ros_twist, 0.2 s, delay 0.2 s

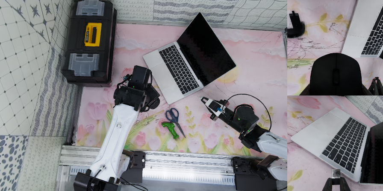R 286 -56 88, 63 66 -40, 77 -53 34, 13. L 267 201 153, 20 -31 -93, 65 -67 37, 57. Camera 113 217 836, 24 2 -97, 6 -100 0

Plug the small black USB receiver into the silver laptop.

right_twist: {linear: {x: 0.011, y: -0.009, z: -0.027}, angular: {x: 0.04, y: 0.20, z: -0.08}}
right_gripper: {position: 0.000}
left_twist: {linear: {x: 0.006, y: 0.017, z: -0.014}, angular: {x: 0.14, y: 0.11, z: -0.01}}
left_gripper: {position: 0.046}
